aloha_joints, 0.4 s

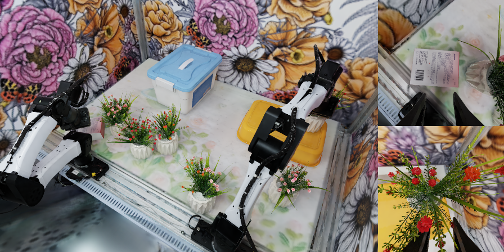R joints -10 117 111 -44 11 -8, 531 -423 208, 59 -29 -75, -18 -96 23, 35. L joints 19 16 32 -75 -14 -24, 91 374 115, 41 37 -84, 71 -70 3, 45. Camera -265 -341 810, 59 35 -73, 51 -86 0
[0.326, 0.285, 0.564, -1.306, -0.240, -0.421, 0.47, -0.169, 2.050, 1.946, -0.773, 0.196, -0.132, 0.37]

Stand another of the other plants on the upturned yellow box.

[0.326, 0.285, 0.564, -1.306, -0.240, -0.421, 0.47, -0.031, 1.697, 1.512, -0.791, 0.046, -0.219, 0.45]
